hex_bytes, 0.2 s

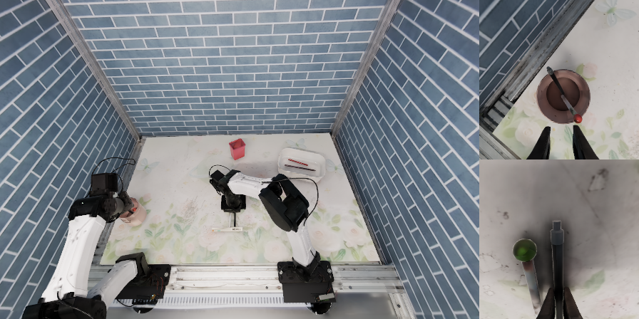R -48 868 387, 2 100 -2, 100 -2 0, 7. L -478 710 340, -35 85 40, 79 3 61, 25. Camera 882, -2 79 62, 100 3 0

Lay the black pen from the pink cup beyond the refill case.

800800800800800800FC884B8268778F18DA6B3B92
